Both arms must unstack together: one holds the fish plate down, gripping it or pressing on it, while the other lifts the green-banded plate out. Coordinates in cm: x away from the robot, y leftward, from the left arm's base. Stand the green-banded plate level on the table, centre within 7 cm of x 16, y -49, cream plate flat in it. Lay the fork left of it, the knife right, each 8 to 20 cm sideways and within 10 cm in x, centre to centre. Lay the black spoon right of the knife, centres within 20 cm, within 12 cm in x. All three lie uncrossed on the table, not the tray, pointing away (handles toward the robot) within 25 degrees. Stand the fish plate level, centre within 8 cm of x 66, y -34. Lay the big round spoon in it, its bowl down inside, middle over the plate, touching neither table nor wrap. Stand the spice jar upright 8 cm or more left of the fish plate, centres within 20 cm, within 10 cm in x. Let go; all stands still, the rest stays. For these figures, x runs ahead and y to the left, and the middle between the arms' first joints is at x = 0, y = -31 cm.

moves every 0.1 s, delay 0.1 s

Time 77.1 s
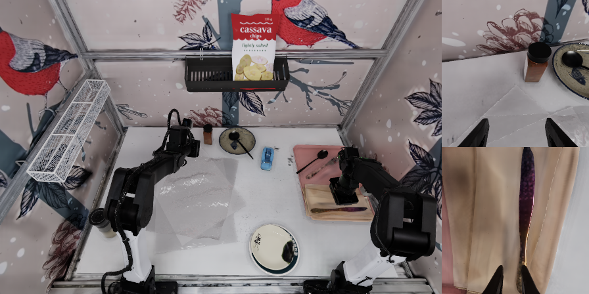C550 R613707355514599505507504400021 L470691416515559580598501481062

R500513488494502501500
R499512487494502501500
R499512487494502501500
R499512487494502501500
R499512486494502501500
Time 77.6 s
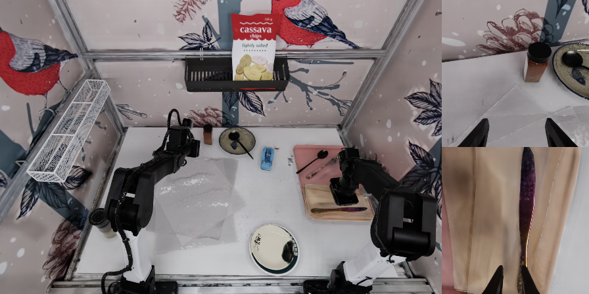C550 R613708355514599505506504400021 L470691416515559580598501481062

R499510488494502501500
R500507491496501501500
R500503495
R500501496
R499500497
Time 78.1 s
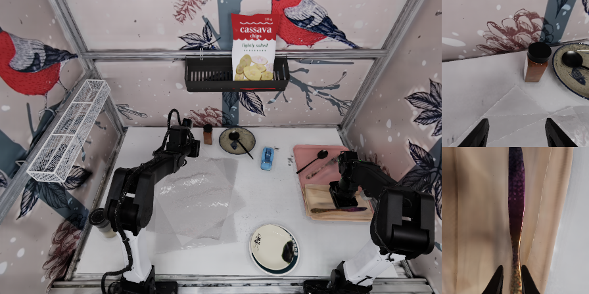C550 R614711353514599501505501400021 L470691416515559580598501481062

R499500498
hold
hold
hold
hold
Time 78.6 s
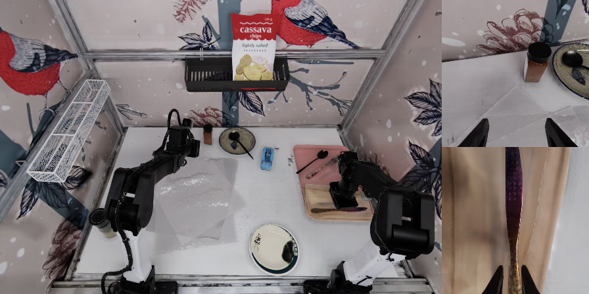C550 R613711352513599500505500400021 L470691416515559580598501481062

R500502500
R500505500
R500506500
R501507502
R501508504
R501508505
R501509505
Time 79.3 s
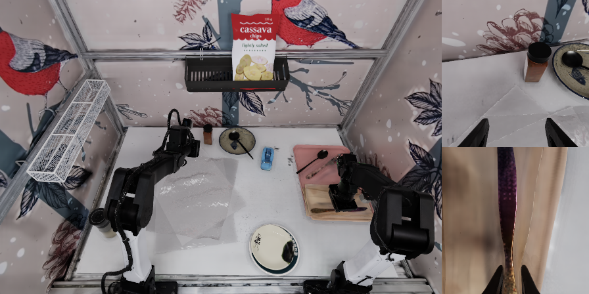C550 R613713350513599499505498400021 L470691416515559580598501481062

R501510506
R501508506
R501509506
R501509506
R501508506
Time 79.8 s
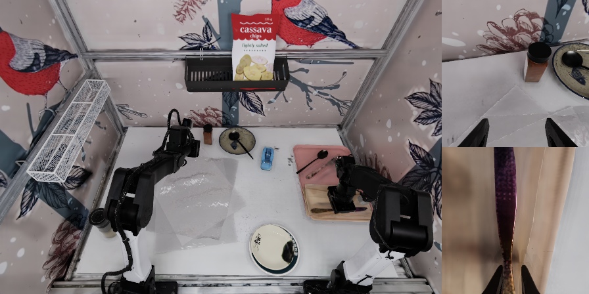C550 R613716350513599499505498400021 L470691416515559580598501481062

R502509506
R502509506
R501508506
R501509506
R501510506
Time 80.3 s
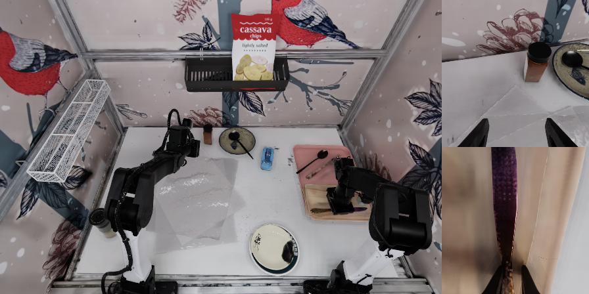C550 R613718350513599499505498400021 L470691416515559580598501481062

R501511506
R500500500500500500500
R500500500
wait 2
R500500501
R500499501
R500499501500500500479
R500499501500500500479
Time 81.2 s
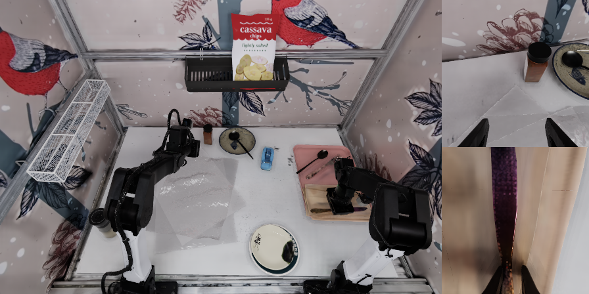C550 R613718351513599499505499400012 L470691416515559580598501481062

R500500500500500500489
R500500500500500500490
R500500499500500500490
R500496500
R500492500
R500482500
R500472500
R501462503
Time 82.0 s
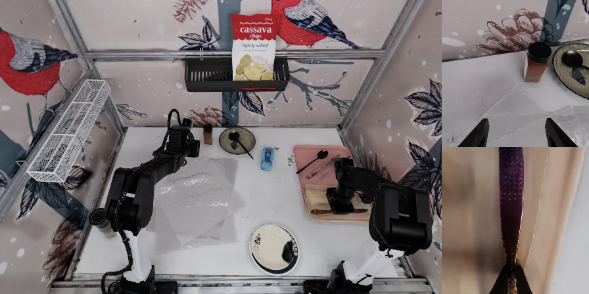C550 R613717349512599496505495400011 L470691416515559580598501481062

R501455506504500499490
R501464506504500499490
R501476503
R500487501
R501490502
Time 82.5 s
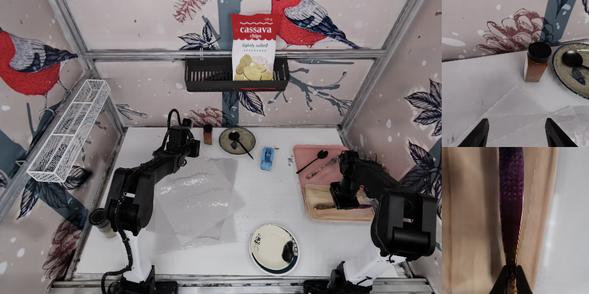C550 R613708349512599496505496400011 L470691416515559580598501481062

R501490505504500499490
R501490506504500499490
R501490507504500499490
R501491506504500499490
R501495504
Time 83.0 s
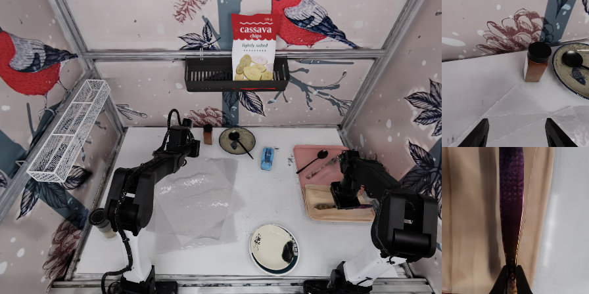C550 R613706350513599498505498400011 L470691416515559580598501481062

R501498502
hold
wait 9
R495501498500492500490
R490501495499484500490
R485501491499476500490
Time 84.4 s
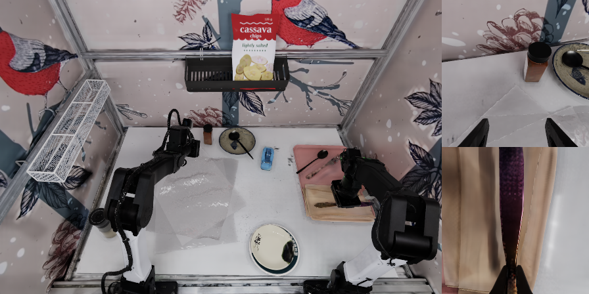C550 R613705351513599500508499400011 L470691416515559580598501481062

R482502487499472500490
R480501486499470500490
R481501488499469501490
R481502489499469501490
R480503488499468501490
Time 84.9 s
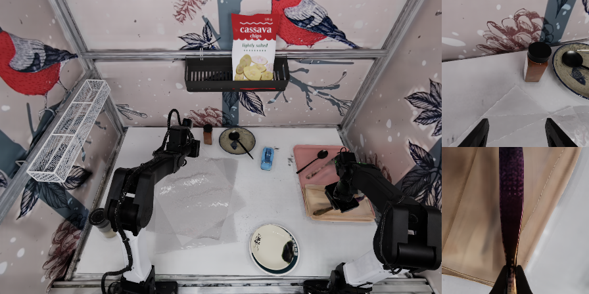C550 R607705348513599504539499408011 L470691416515559580598501481062

R479503487499468501490
R479502488500468501490
R479502488500468502490
R479503488500469502490
R478504488499469502490
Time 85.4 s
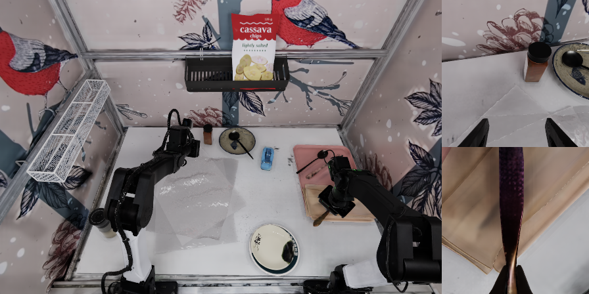C550 R601705344511599509569499427011 L470691416515559580598501481062

R478504488499468502490
R478504488499468502490
R478504487499468502490
R477505487499468502490
R477505486499468502490
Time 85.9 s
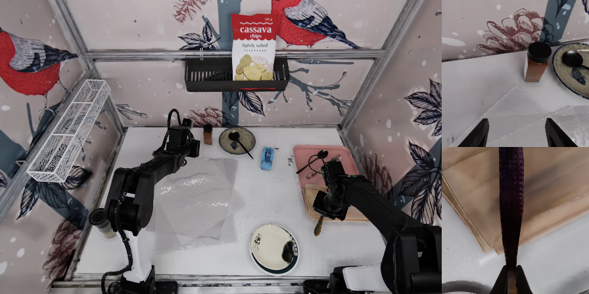C550 R594705341507599511590498456011 L470691416515559580598501481062

R477506486499469502490
R477506486500469502490
R476506486500469502490
R476506486500469502490
R476506485499469502490
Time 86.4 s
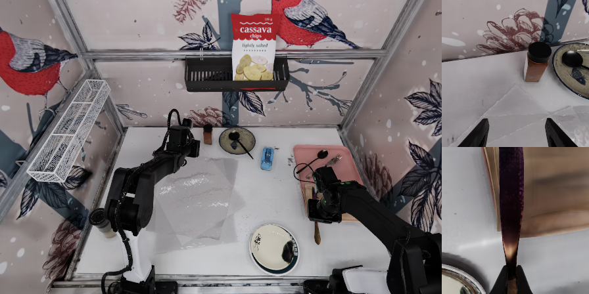C550 R586706337503599512600498490011 L470691416515559580598501481062

R475507485499469502490
R472511483499473502490
R470515482499476502490
R478513485499484502490
R484516489500491503490
